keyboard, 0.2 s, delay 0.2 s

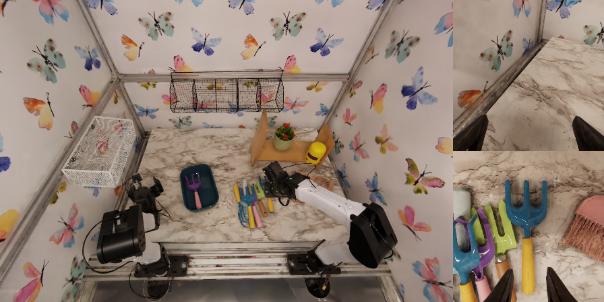R 214 796 395, 1 92 40, 100 -2 4, 35. L -381 801 430, -44 30 85, 88 -2 47, 93. Camera 902, 0 79 62, 100 0 0

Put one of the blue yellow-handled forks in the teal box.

R> d1 f6
